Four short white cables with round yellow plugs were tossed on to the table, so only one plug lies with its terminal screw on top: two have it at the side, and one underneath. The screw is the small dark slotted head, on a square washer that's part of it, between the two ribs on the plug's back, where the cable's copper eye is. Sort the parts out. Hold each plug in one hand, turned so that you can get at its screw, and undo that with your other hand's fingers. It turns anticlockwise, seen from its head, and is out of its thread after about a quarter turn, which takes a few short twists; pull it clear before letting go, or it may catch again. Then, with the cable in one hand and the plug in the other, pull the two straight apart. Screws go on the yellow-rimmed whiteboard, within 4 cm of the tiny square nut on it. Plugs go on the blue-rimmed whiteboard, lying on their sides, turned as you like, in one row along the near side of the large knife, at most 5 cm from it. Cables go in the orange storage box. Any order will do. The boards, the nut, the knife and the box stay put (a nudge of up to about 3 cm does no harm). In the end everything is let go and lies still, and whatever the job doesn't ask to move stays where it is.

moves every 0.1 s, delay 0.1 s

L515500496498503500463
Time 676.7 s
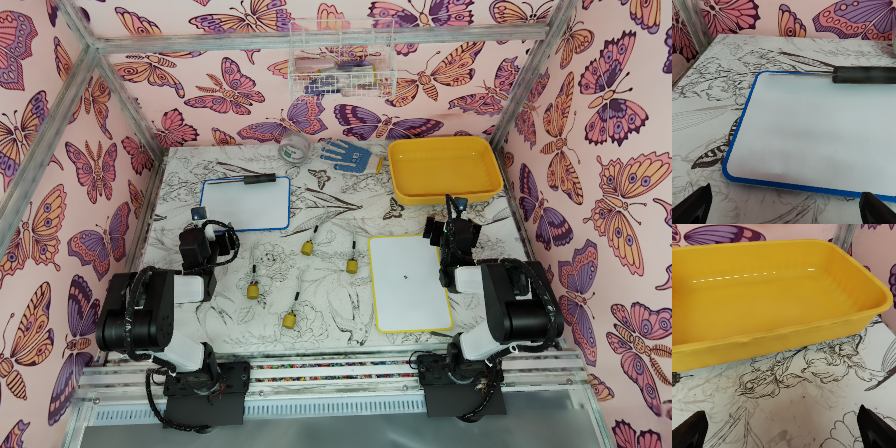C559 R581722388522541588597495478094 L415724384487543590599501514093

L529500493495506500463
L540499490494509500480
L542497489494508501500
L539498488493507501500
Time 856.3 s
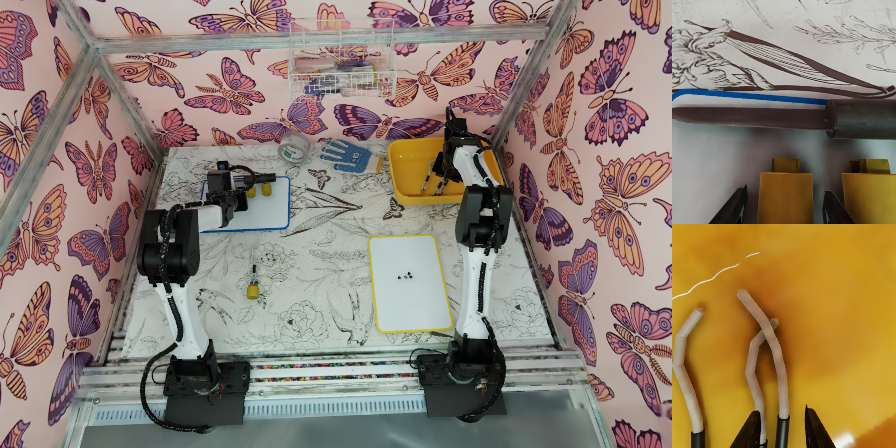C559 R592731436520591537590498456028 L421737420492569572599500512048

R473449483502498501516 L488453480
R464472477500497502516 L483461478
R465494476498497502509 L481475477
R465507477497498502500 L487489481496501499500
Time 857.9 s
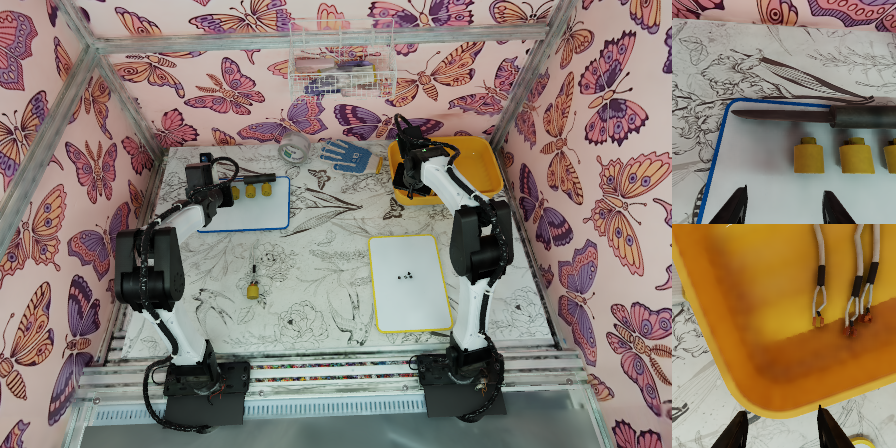C559 R552717410510591541595503470043 L416721413492568573599500511048

R470500489503500502500
R465502482502499501500
R472502487
R471502487502499502500
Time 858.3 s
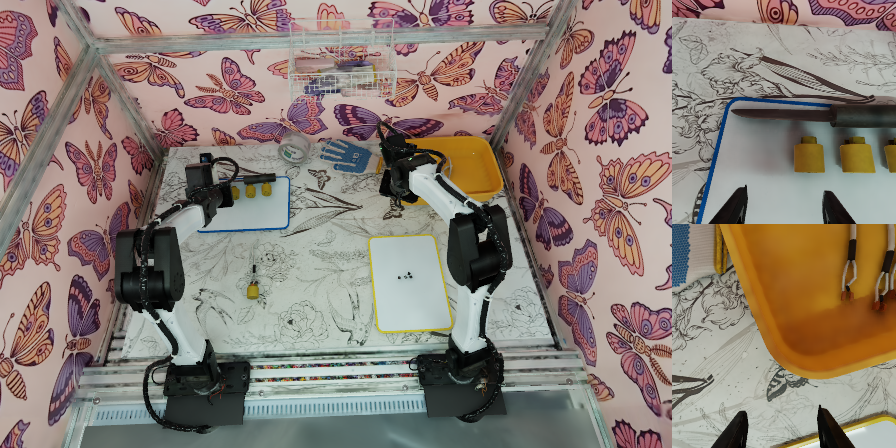C559 R542716404508590542596504473043 L416721413492568573599500511048

R471502486502500502500
R467503481502500502500
R472502487
R471502487502499502500
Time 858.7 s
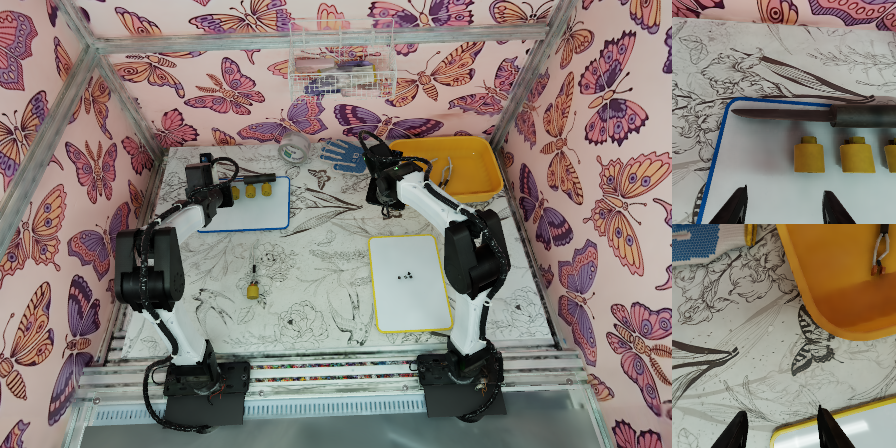C559 R532716398505590544597506477043 L416721413492568573599500511048

R471503486
R466504481502500501500
R472503485
R472503485501499501500
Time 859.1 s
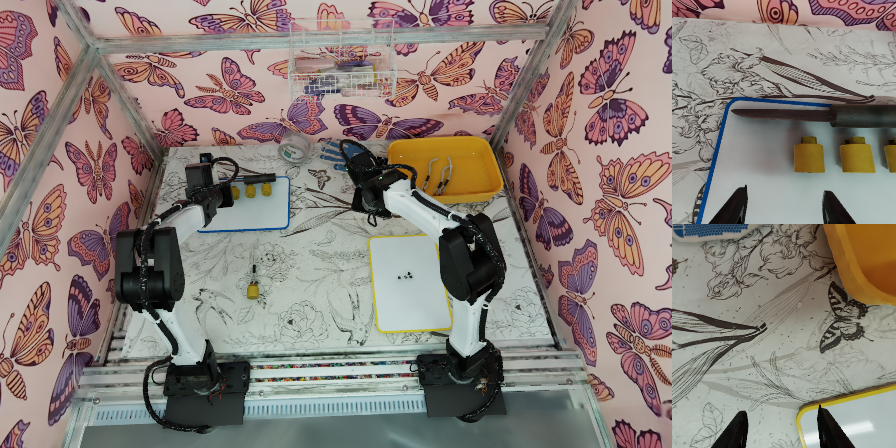C559 R522716392502589545598507480043 L416721413492568573599500511048

R473502485501500502500
R467502482501500501500
R473503485
R472503484501499501500
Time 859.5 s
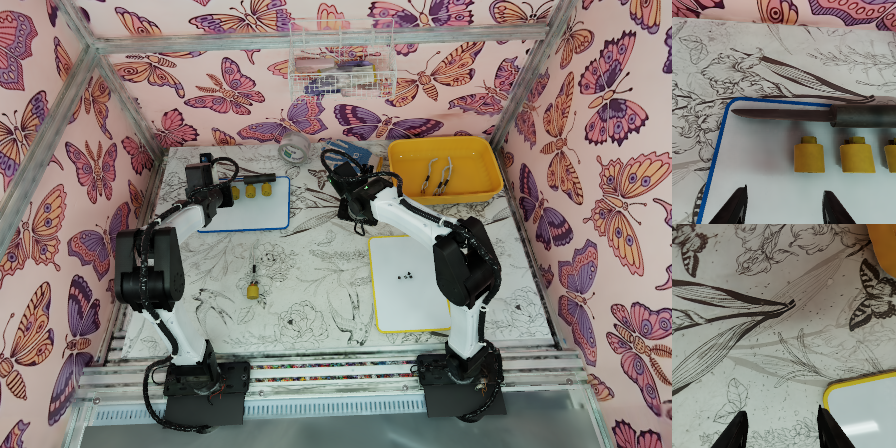C559 R513716386499589546598509483043 L416721413492568573599500511048

R472503484
R467504481501500501500
R472504485
R471504487501499500500
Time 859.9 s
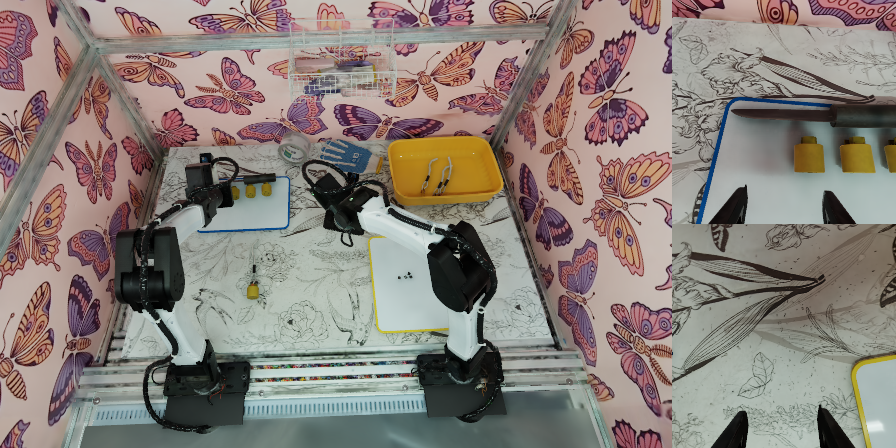C559 R503715379496588547598512486043 L416721413492568573599500511048

R470505488501500500500
R464507484501499500500
R471511486
R471514485
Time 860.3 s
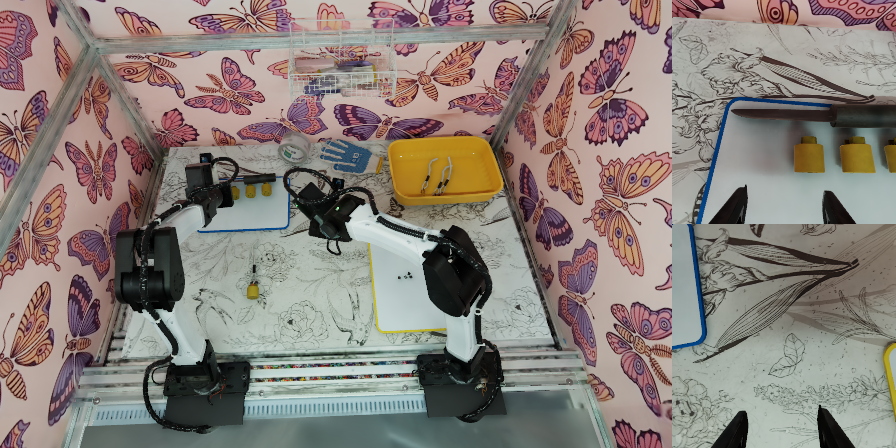C559 R494713374491587548598515490043 L416721413492568573599500511048

R471514486499500498500
R464513483
R472514485
R472516484499499498500
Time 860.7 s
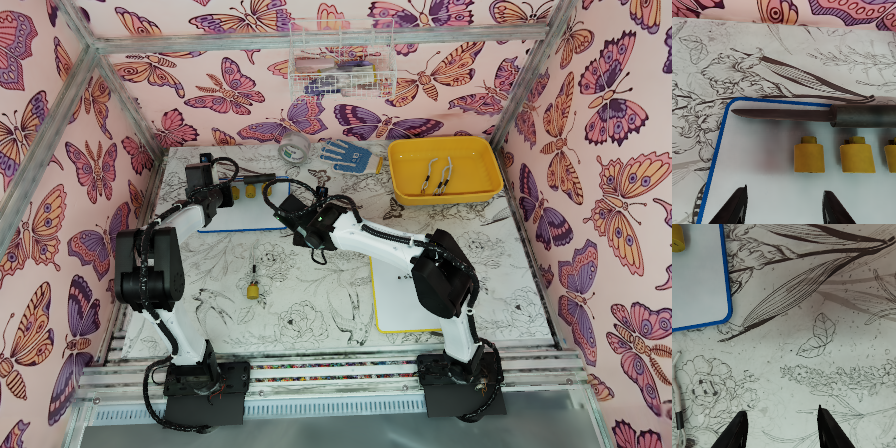C559 R483713368489587548598516493043 L416721413492568573599500511048

R473518485499500498500
R466519482500499498500
R472517486
R472520484500499497500
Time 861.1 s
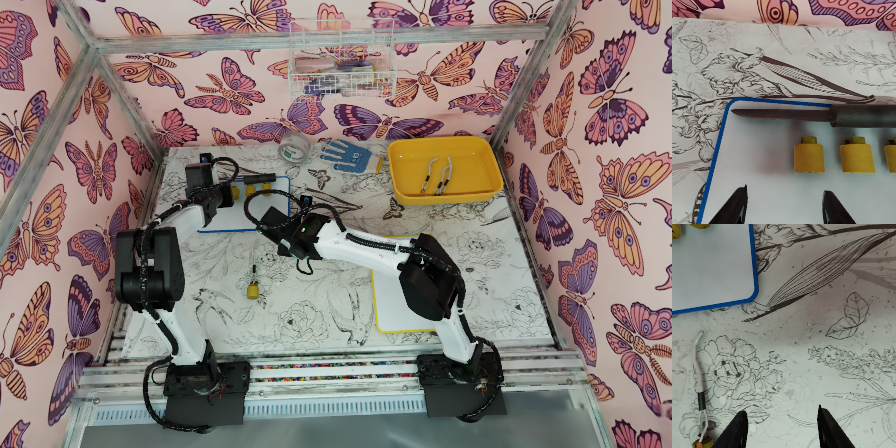C559 R474715362486587548598518496043 L416721413492568573599500511048

R472521485500500497500
R466524483501499498500
R474523485
R474525484500499497500
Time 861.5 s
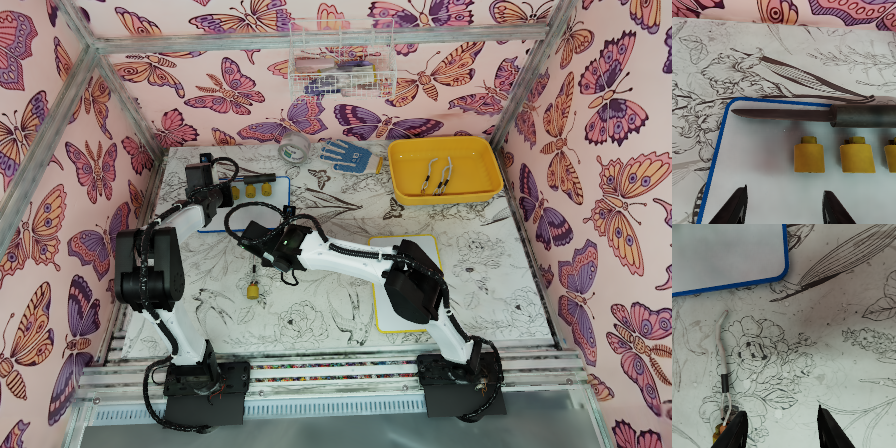C559 R465718356484586548598518499043 L416721413492568573599500511048

R471524486500500498500
R466525485501500499500
R474525484
R480526485500499497500
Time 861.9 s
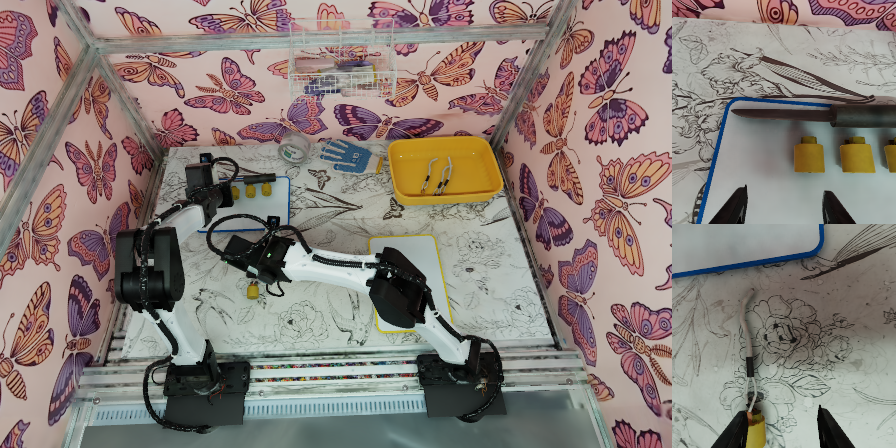C559 R457720352482586548598520501043 L416721413492568573599500511048

R484524490500500496500
R484523493501500497500
R485523493501500497500
R489523492501500496500
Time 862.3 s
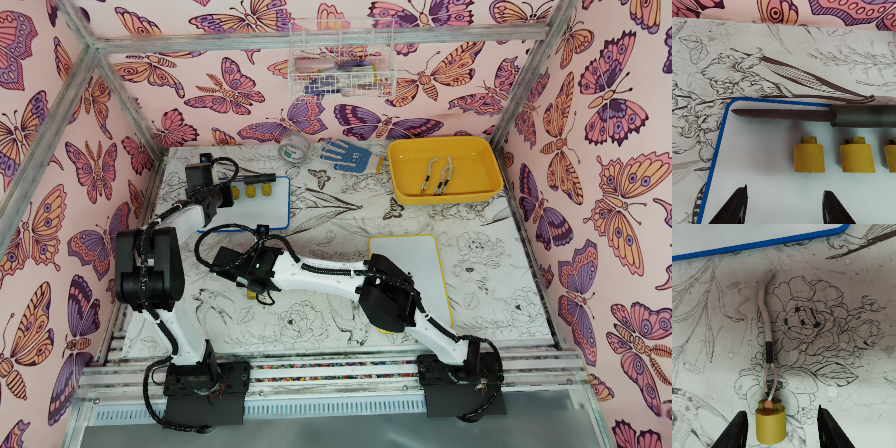C559 R451723348480585548598521503043 L416721413492568573599500511048

R490522494501500496500
R491521495501501496500
R492521495500501496500
R493522495500500496500
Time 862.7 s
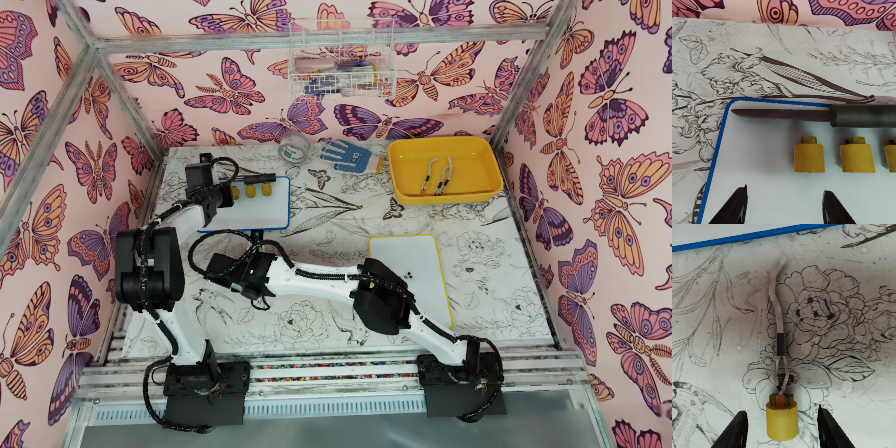C559 R448724346479585548598522504043 L416721413492568573599500511048

R493522495500500496500
R496522496500500496500
R497520497500501496500
R499520498500501496500
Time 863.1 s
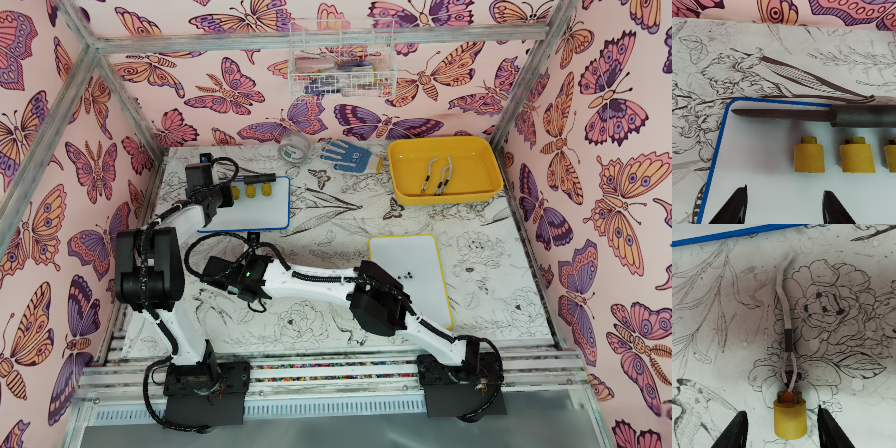C559 R446724345479585548598522505043 L416721413492568573599500511048

R499519498500501496500
R499520499500501496500
R499519499500501496500
R500518498500500496500
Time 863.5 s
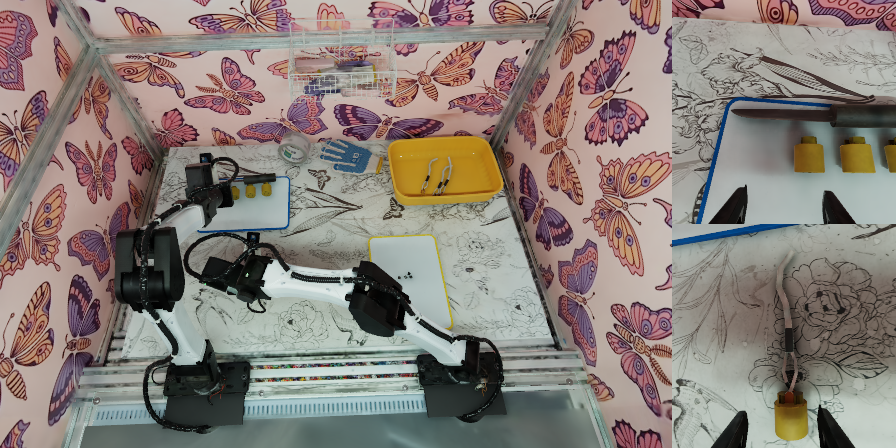C559 R446726345480585548598521504043 L416721413492568573599500511048

R501511498500500497500
R500502500
R500498501
R499498502
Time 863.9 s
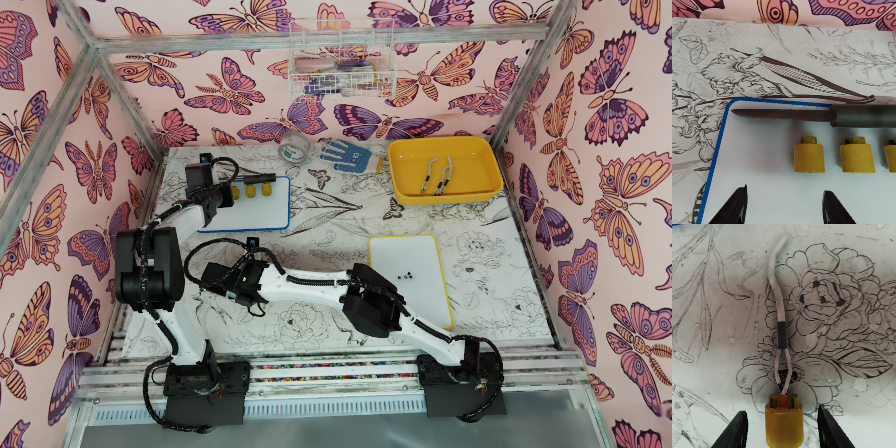C559 R446729345482586548598518504043 L416721413492568573599500511048

hold
hold
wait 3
R498510510500498500484
R495517518500496500484
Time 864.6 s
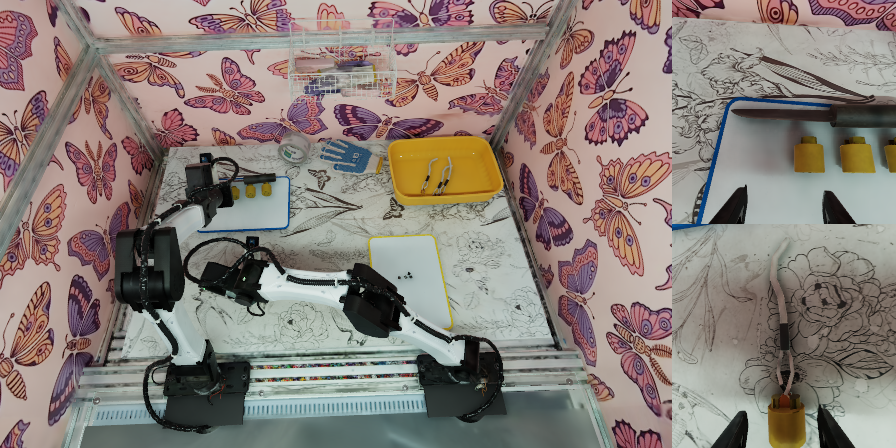C559 R446729345482586548598518504037 L416721413492568573599500511048

R494518518500496500491
R495519521500496500500
R493515519499496501500
R491511516499496503500
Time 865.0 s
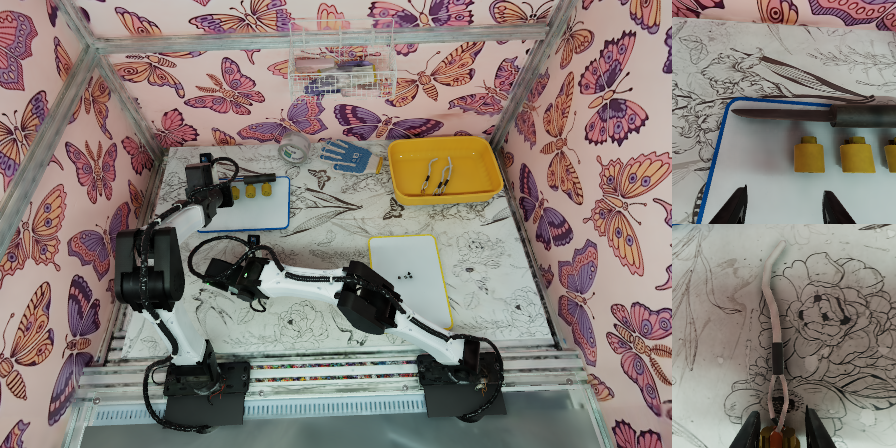C559 R446736351484586549599515505028 L416721413492568573599500511048

R490507511499496503500
R492506508499497503500
R492506507499497503500
R493506508498497503500
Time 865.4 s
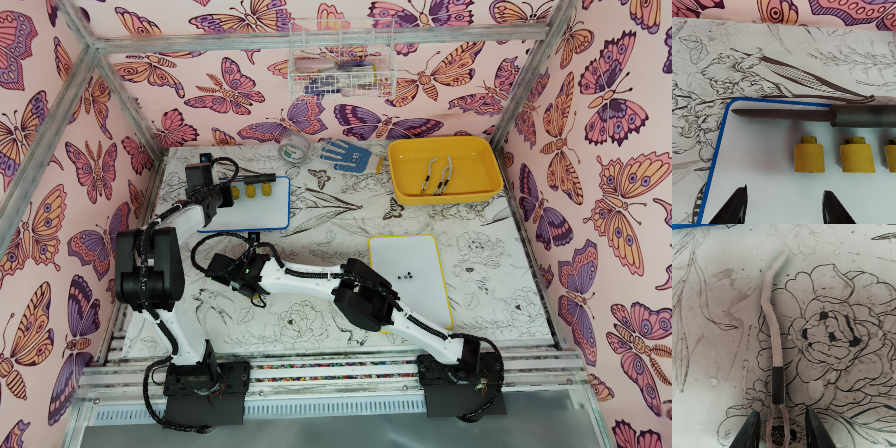C559 R445738354483585549598516507028 L416721413492568573599500511048

R494506509498498502500
R494506510498498502500
R494506509499498502500
R496506506498497502500
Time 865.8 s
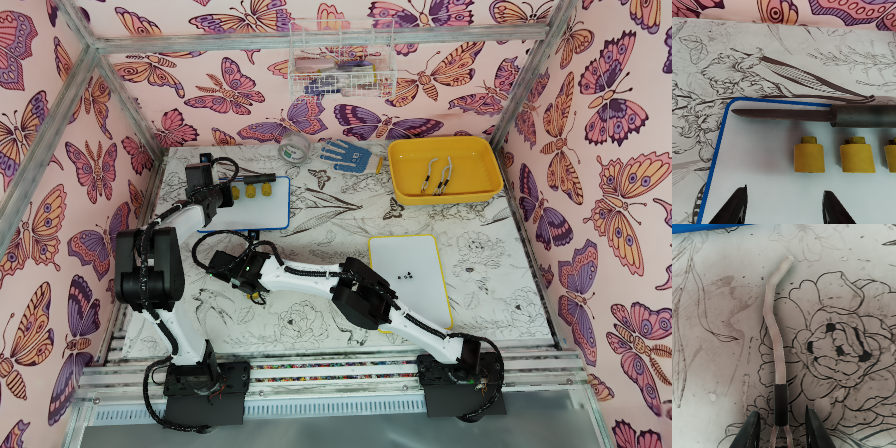C559 R444740356482585549598517507028 L416721413492568573599500511048

R496504504498498502500
R496502502498498502500
R496502501498498502500
R496502501498498502500
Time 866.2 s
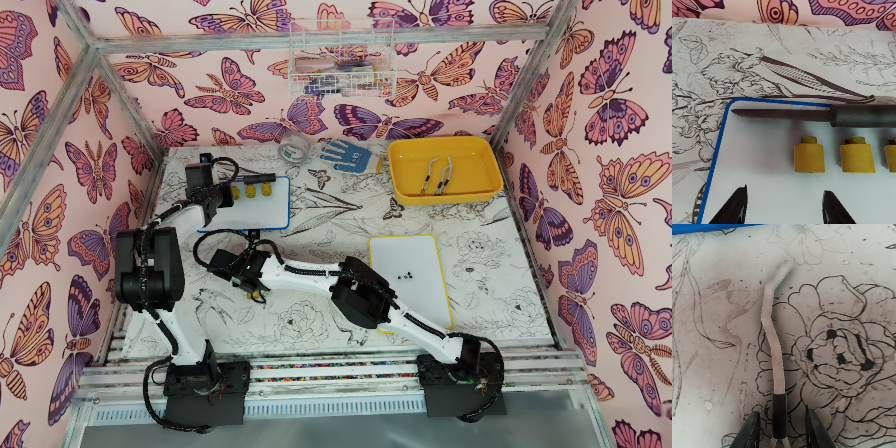C559 R444741357482585549598517507028 L416721413492568573599500511048

R496501501498498502500
R497501501
R498501501
hold
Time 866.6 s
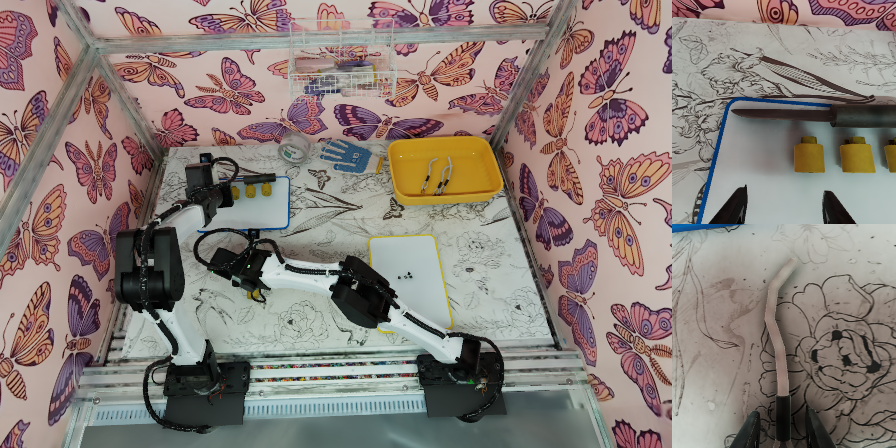C559 R443741357480586547598518508028 L416721413492568573599500511048

R499501500500499500472
R500501499500500500472
R500501500500500499489
R501501500500500499492
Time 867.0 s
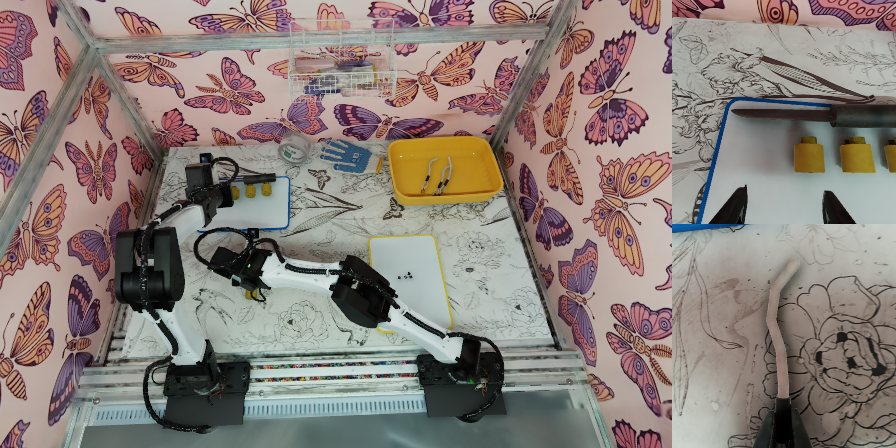C559 R443741357479586547598519508009 L416721413492568573599500511048

R501501500500500499492
R502501499500500499492
R502501499
R502501499
R502501499
R502501499
R502501499
R502501499
R502501499
R502501499
R502501500
R502501500
R502501500
R502501499
R502501500
R504486500500500500492
R505471501500500501492
R505469500
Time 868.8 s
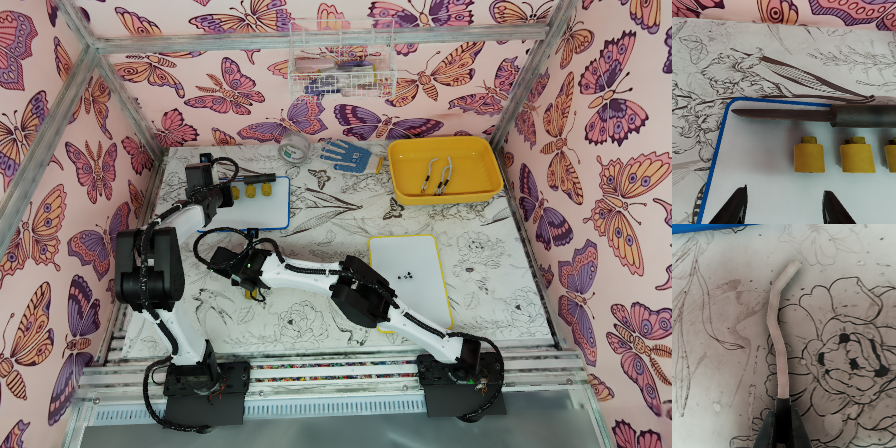C559 R443741357480586547598518508009 L416721413492568573599500511048

R509460503501500505492 L510496490501500498510
R510452506502500511492 L520492479502501496510
R509445509503501515492 L527487471504501494506
R506440514505501522492 L533476471507502493500
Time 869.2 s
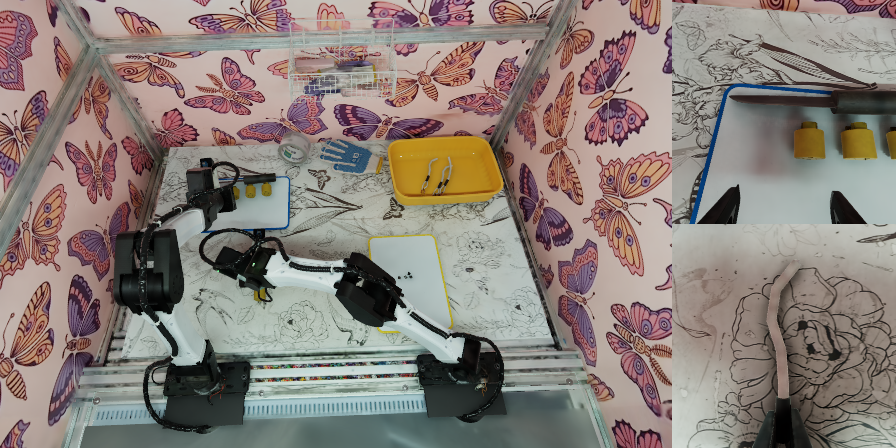C559 R452738356484588545599514508009 L418724406493570571599498512057

R504442516506500527492 L536470475510502493500
R506447514505499527492 L534472476510501492500
R503447516506499530492 L533476474508501492500
R500445517506499531492 L532477473508500492500
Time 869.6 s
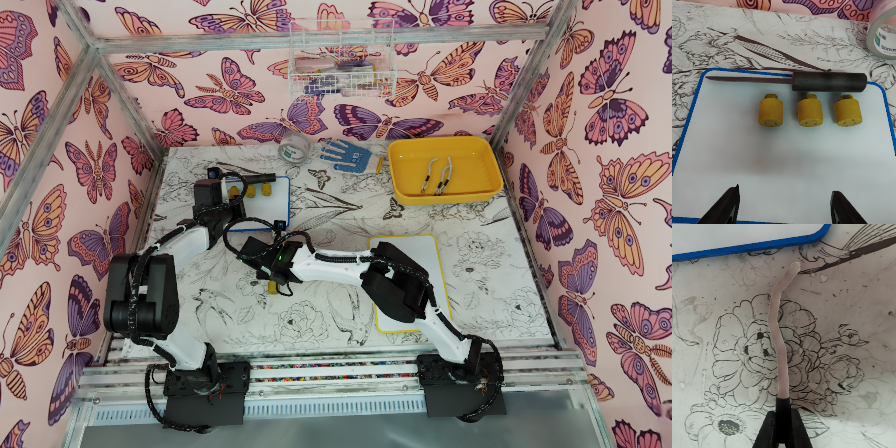C559 R461731359474584547596527506009 L429718397500565576599490508058

R501445515507498531492 L531478473507499493500
R501443516507498532492 L531478472508499493500
R502442516507498532492 L529479472507499492500
R503442516507498531492 L527481471507499492500
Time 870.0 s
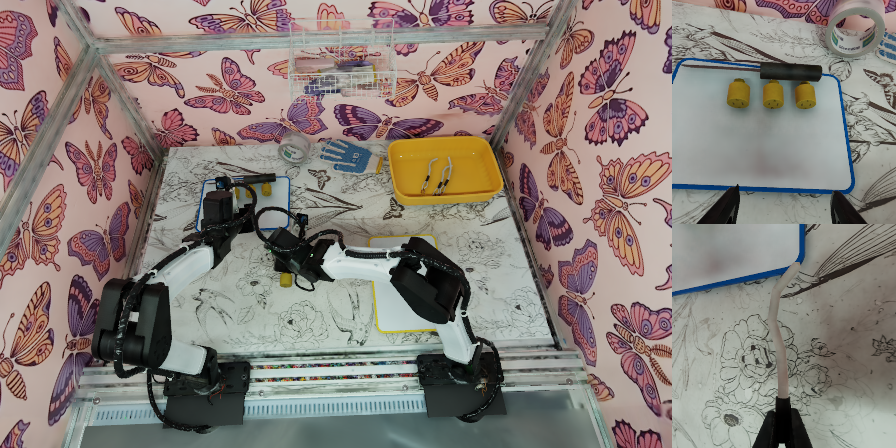C559 R470725361460578548590544504009 L440713388507561579599484505058

R503441516508497531492 L527481471507498492500
R505441515509497531492 L528481470506498493500
R505441513509497530492 L527482471506498493500
R507440513509497530492 L526483470505498493500
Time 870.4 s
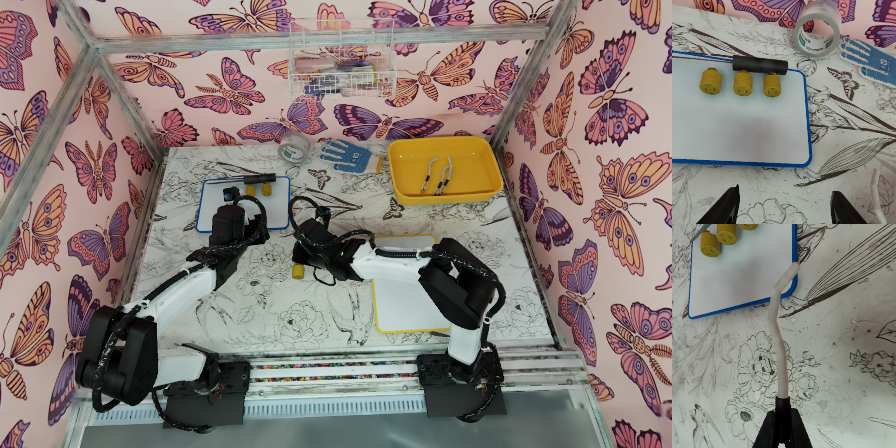C559 R479719365447568550580560503009 L450707379513554583597476501058

R507439514509497531492 L524487468504497493500
R508439513509497531492 L523489468503497494500
R510439513509497531492 L522490468503497494500
R510438512509496531492 L521490468503496494500
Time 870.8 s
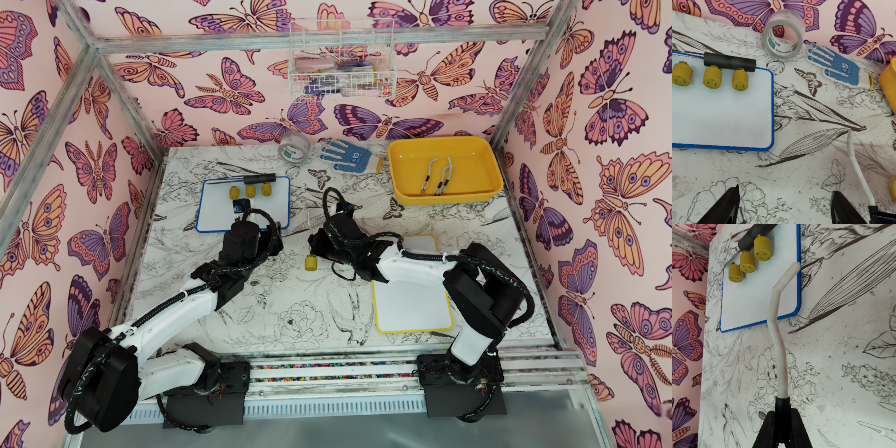C559 R487713368437557553568573503009 L461702369519549585595469497058

R511438511510496530492 L519491468503496494500
R512437510510496530492 L519490468503496494500
R513437509511496530492 L518490468504495494500
R514437508511496529492 L517490469504495495500
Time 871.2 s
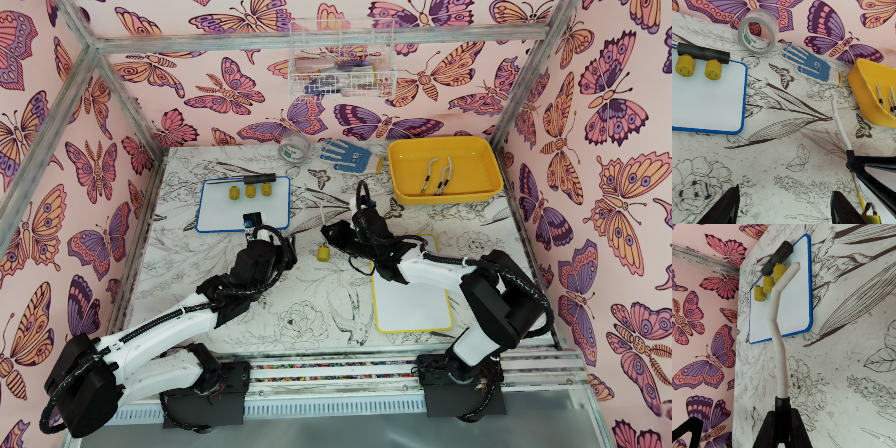C559 R495707372429543555553585503009 L471697359525544587592462493058

R505444505511496524492 L517490470504495495500
R497450501510495518492 L516489471504494494500
R491456499510495514492 L516487472504494494500
R491460498509495512492 L518484473505494493500
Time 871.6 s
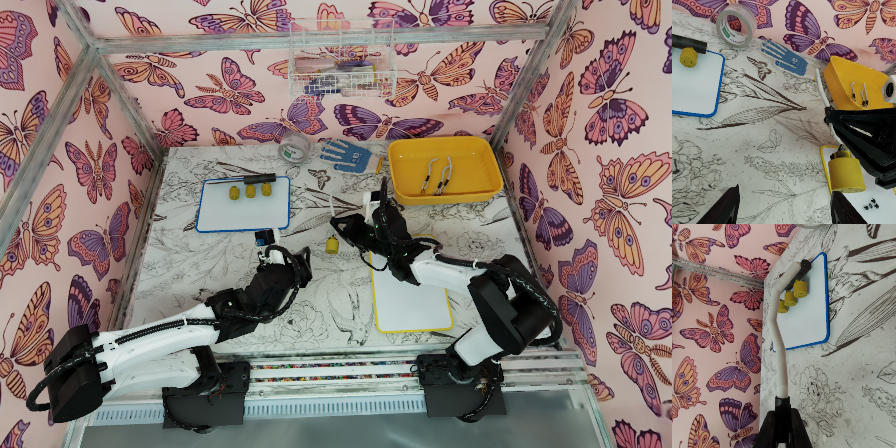C559 R498702374424534556543590504009 L481695348529539587590457489058

R492462498509496511492 L519482476506494493500
R493464499508496510492 L518482480505494494500
R495468499508497508492 L517485490505494494500
R496476500506498506492 L516488498505495495500
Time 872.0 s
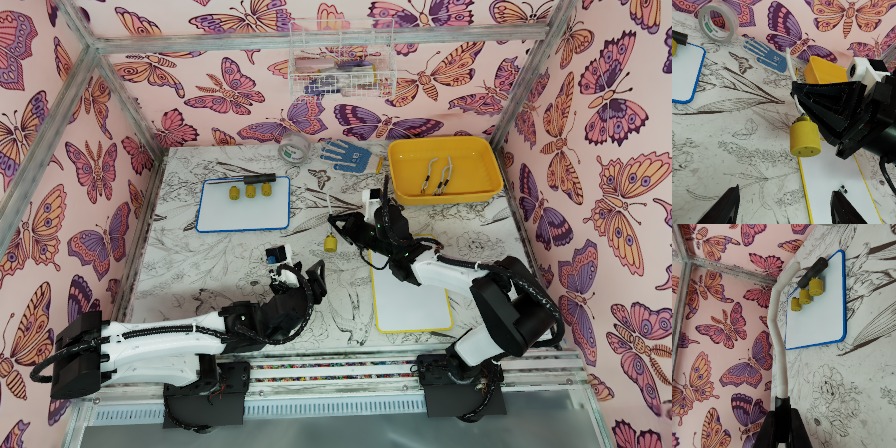C559 R497698373421528555538592508009 L488692341531535589587453488058

R497485502504499503492 L512491501504496496500
R498493502 L509492505503497496500
R499496502 L508490509503497496500
R499497502 L507491511503498496500
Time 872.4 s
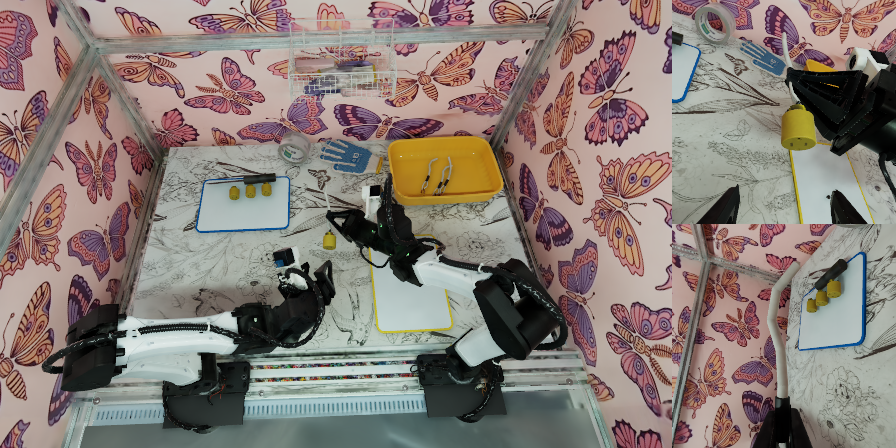C559 R497694373420523555534593512009 L492693341530532590587451489058

R499497502 L506493511502498498500
R499498502 L505493510
L507494509
R501502501 L507495509
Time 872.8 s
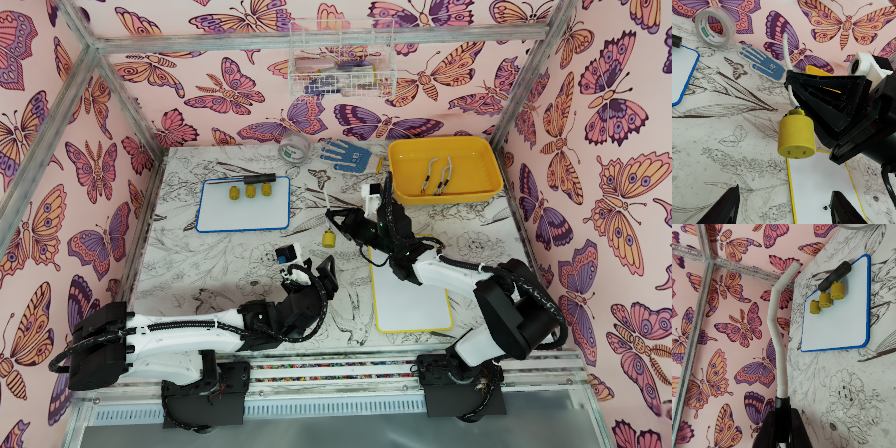C559 R496692373419521555533593513009 L493693344528531591586450491058

R501503501 L507495508
R501503501 L506495505
R500503500 L506494502
R500503500 L505493501
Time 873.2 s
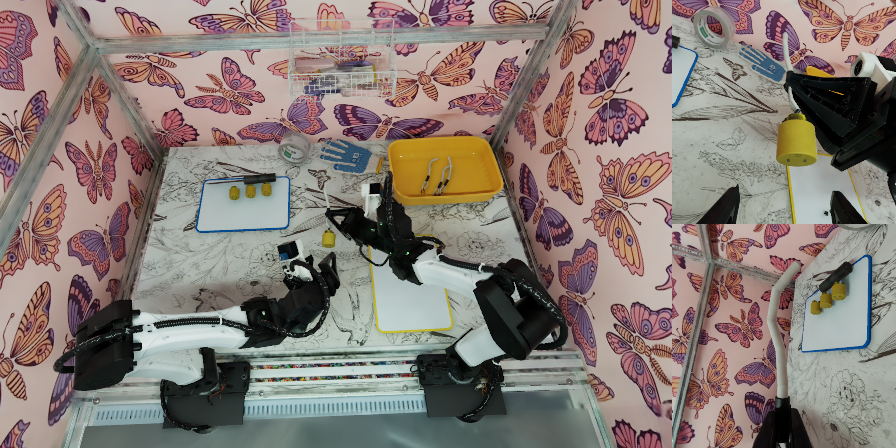C559 R496692373419521555533593513008 L494693346528531591586450490058

R500503500 L504493501
R501503500 L504494501
R501503500 L504494501
R500502500 L503495501
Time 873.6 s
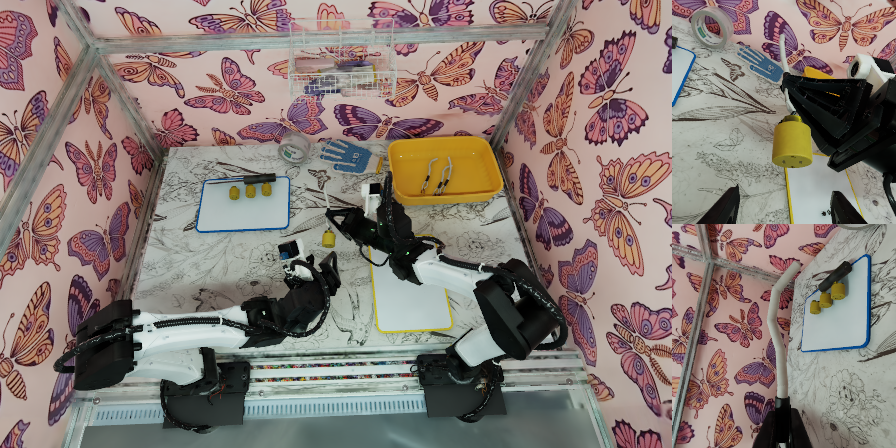C559 R496692373419522555534593512008 L494692346528530591586450490058

L501498501
hold
hold
hold
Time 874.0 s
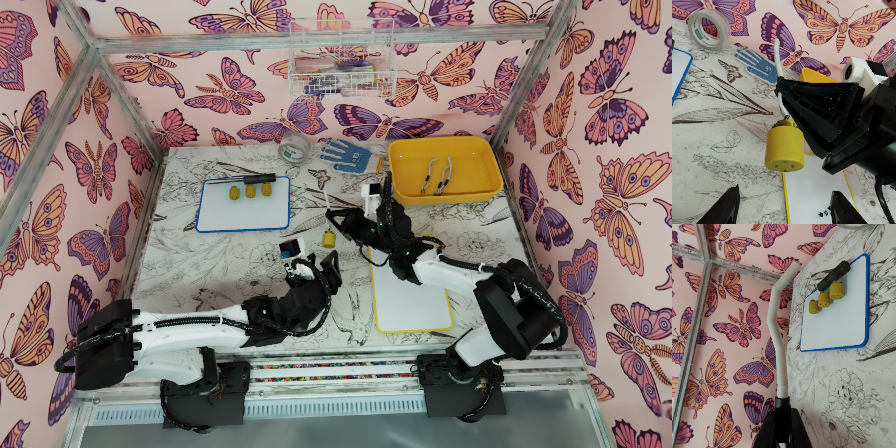C559 R496693373419522555534593512008 L495691346529530591586450489058

L502502508500501499490
L504504514499501499490
L505505518499501499494
L506504513
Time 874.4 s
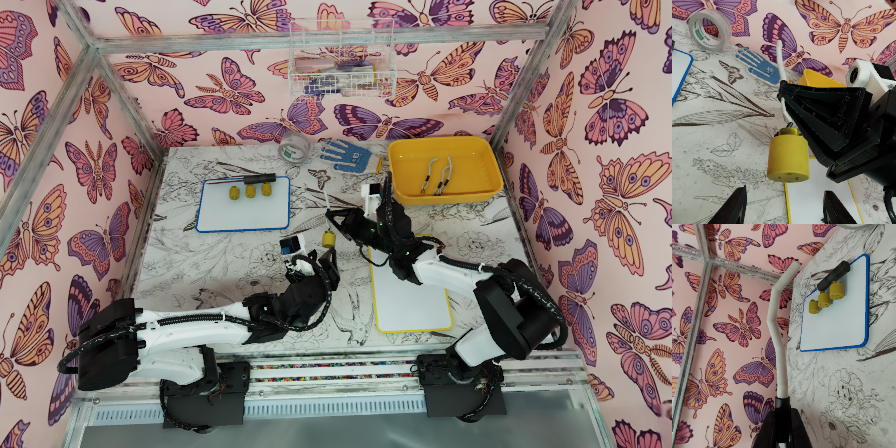C559 R496693373419522555534593512008 L495693350528531591586450491049

L507500510
L507498508
L507499508
L506500508
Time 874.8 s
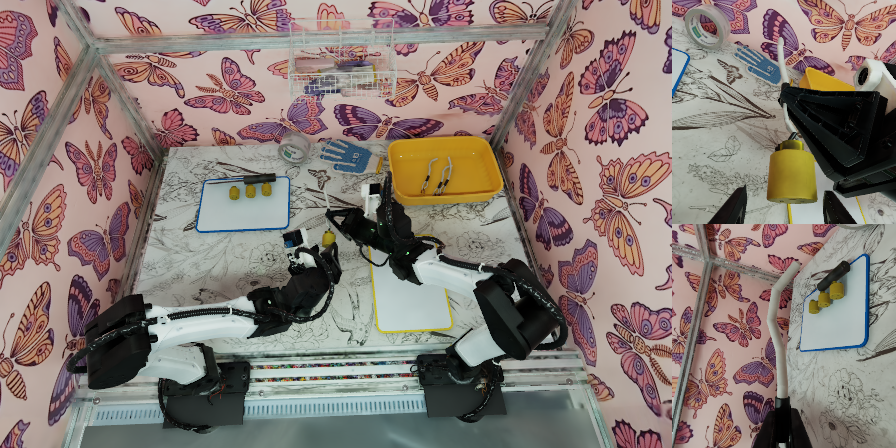C559 R496693373419522555534593512008 L496694353529531591586450490048

L506500508
L505499508
L504498506
L503498503
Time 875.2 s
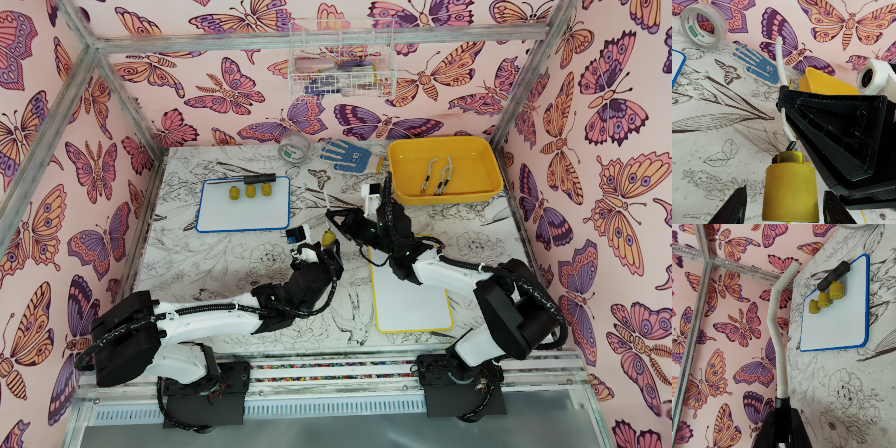C559 R496693373419522555534593512008 L497695356529531590586450490048

L503497501
L502498500
L502498500
hold
